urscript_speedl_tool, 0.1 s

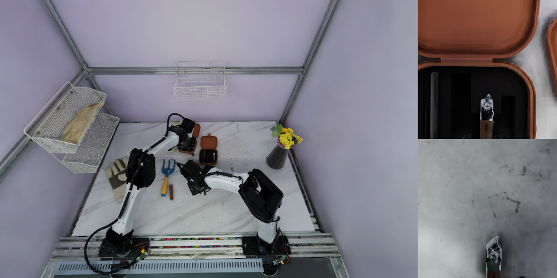R -55 852 378, -14 95 28, 88 -1 48, 31. L -122 845 644, 7 90 43, 98 2 -21, 16. Camera 883, 0 78 63, 100 0 0

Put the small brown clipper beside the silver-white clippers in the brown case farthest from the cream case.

speedl(in_tool([0.000, 0.000, 0.000, 0.00, 0.03, -0.01]), a=5) # right
rq_move(170) # right
speedl(in_tool([-0.086, -0.030, -0.110, 0.00, 0.00, 0.00]), a=5) # left
rq_move(214) # left
